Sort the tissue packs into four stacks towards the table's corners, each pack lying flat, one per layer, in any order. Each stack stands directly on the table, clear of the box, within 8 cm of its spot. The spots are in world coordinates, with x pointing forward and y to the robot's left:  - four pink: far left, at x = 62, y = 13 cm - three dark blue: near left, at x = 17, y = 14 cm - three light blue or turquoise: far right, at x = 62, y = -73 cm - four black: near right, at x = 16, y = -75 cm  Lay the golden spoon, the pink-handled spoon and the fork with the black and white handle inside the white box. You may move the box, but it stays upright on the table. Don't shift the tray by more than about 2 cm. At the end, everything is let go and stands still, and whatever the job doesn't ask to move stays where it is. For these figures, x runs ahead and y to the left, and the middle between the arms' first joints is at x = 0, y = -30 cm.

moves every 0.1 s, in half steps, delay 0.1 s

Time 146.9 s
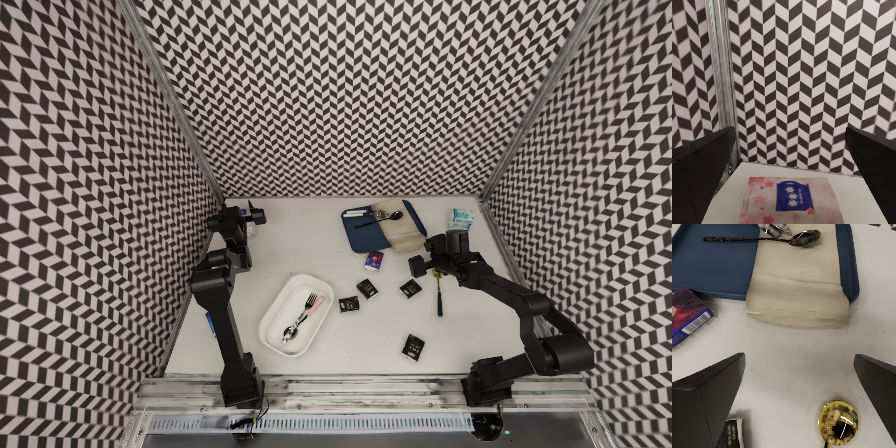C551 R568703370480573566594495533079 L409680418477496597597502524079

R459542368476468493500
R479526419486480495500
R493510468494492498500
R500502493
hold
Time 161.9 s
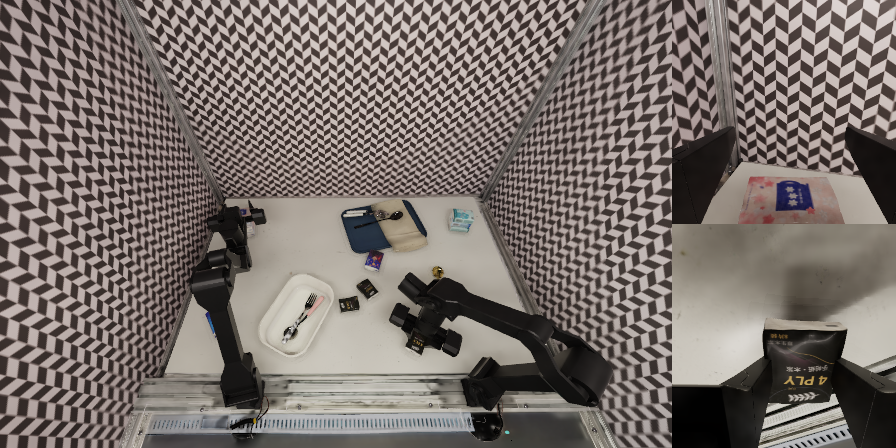C551 R554711308494598483585496448038 L409680418477496597597502524079

R551496556504502498500
R563494559
R575494560502504497500
R588494555
R599496548502504497500
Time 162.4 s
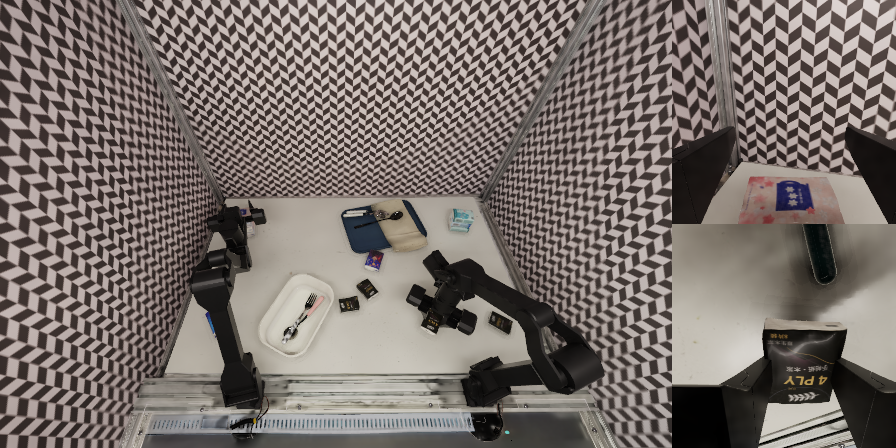C551 R569710322494599486584497446038 L409680418477496597597502524079

R607494539
R611494527500502497500
R612494515
R611496503497502498500
R606496492497502500500
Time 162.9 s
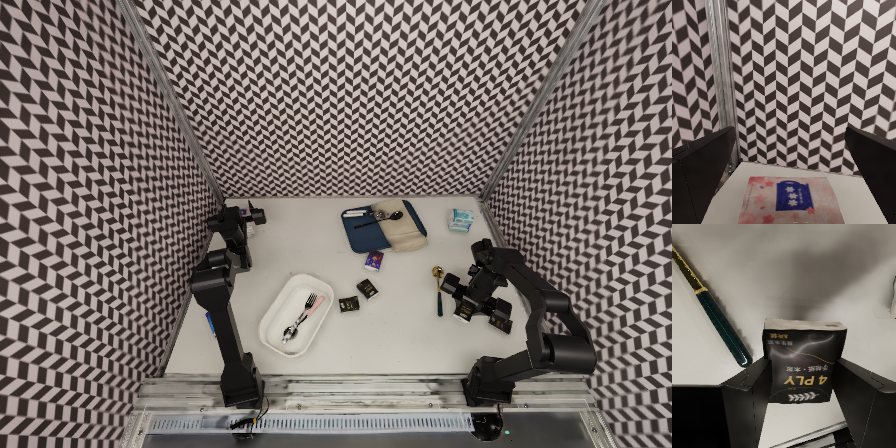C551 R596709329495599486583496444038 L409680418477496597597502524079

R599496484497504500500
R588498479
R573498476499502502500
R561498477
R543498481497500500500
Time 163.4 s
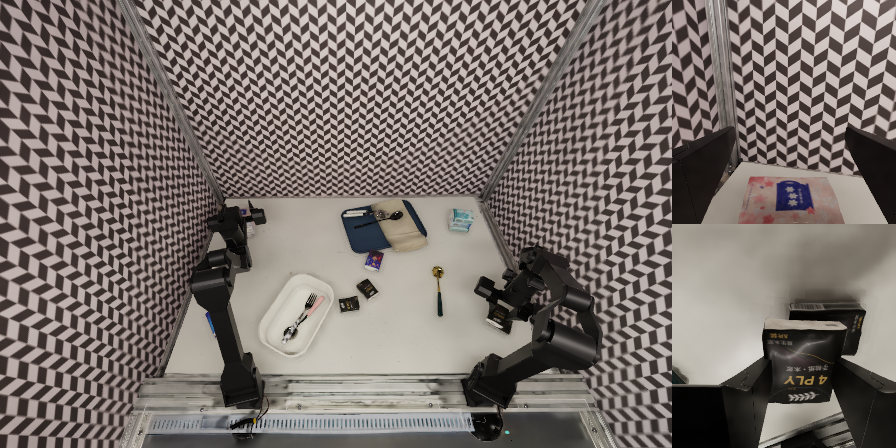C551 R618709325494599485581496441038 L409680418477496597597502524079

R525498489
R508498496
hold
hold
hold
